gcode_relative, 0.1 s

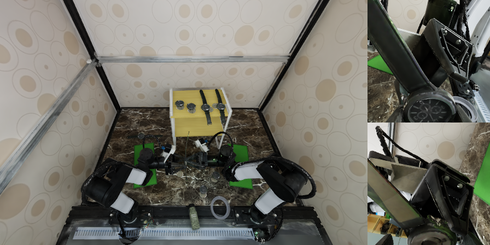R 204 29 190, -1 100 0, 25 0 -97, 68. L 202 47 178, 1 -100 1, -96 -1 29, 47. Camera -119 53 876, 64 0 -77, 0 -100 1

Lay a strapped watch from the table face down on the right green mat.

T1 G91 G1 X0.1 Y0.0 Z-0.4 A0.0 B0.2 C-0.1 S62.6
T2 G91 G1 X0.0 Y0.0 Z0.0 A0.0 B0.0 C0.0 S41.3
